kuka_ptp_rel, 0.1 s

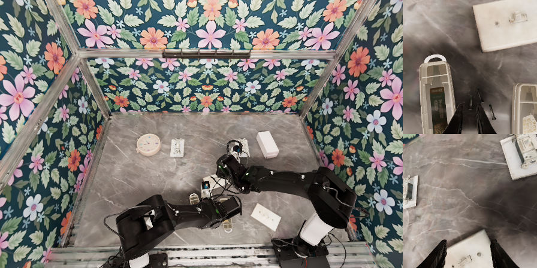R joints 46 97 54 -10 24 58, 333 -59 90, 67 11 -73, -22 -92 -33, 52. L joints -71 100 52 -31 -29 -70, 186 38 33, 52 2 -85, 3 -100 0, 16. Camera -108 106 923, 61 -8 -79, -11 -99 2

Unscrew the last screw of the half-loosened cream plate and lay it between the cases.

R: PTP_REL {A1 -0.16, A2 1.19, A3 2.86, A4 -3.96, A5 -0.97, A6 3.53}
R: GRIP(22.1)
L: PTP_REL {A1 0.67, A2 -2.40, A3 -2.32, A4 4.08, A5 -1.56, A6 4.23}
L: GRIP(15.9)
